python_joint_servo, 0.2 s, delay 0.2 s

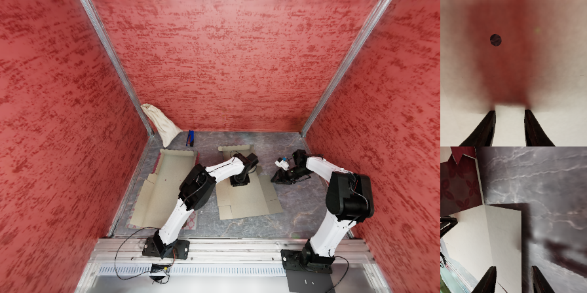R joints -2 114 76 -55 -35 -9, 349 -222 40, -2 56 -83, 11 -82 -56, 36. L joints -45 132 107 -62 -1 -56, 326 -16 16, 3 -3 -100, 19 -98 4, 30. Camera -43 67 800, 63 4 -77, 8 -100 1
right.servo_j([-0.034, 1.986, 1.328, -0.961, -0.610, -0.162])
right.gripper.move(0.036)
left.servo_j([-0.784, 2.305, 1.862, -1.075, -0.014, -0.977])
left.gripper.move(0.030)

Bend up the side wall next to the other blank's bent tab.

right.servo_j([-0.035, 1.961, 1.258, -0.838, -0.619, -0.166])
left.servo_j([-0.782, 2.349, 1.821, -1.027, -0.007, -0.976])
